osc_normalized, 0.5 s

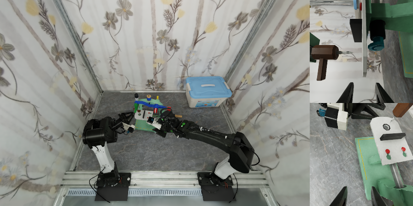R 266 56 165, 38 60 -70, 92 -34 20, 34. L 390 226 127, 64 -77 -2, -1 1 -100, 32. Camera -126 60 897, 63 0 -78, 0 -100 0

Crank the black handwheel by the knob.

[0.000, 0.000, 0.000, 0.000, 0.000, 0.000, 0.28, 0.017, 0.069, 0.001, 0.000, -0.001, 0.040, 0.32]
